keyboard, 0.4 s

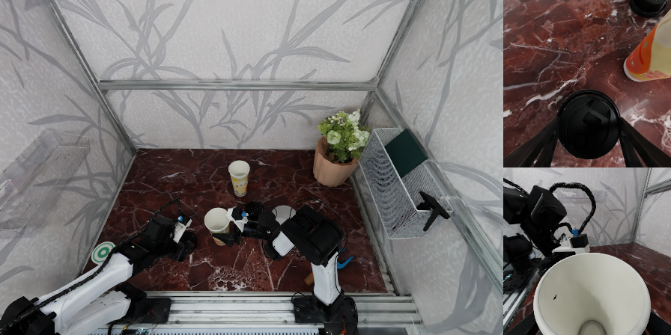R -115 755 368, -99 1 17, 17 1 99, 79. L -251 833 336, 28 82 50, 86 1 -50, 73. Camera 894, 0 77 64, 100 0 0

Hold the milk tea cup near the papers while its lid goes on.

R> a35 r6 w30 e1 x1 L> a29 r37 w18 e5 x2
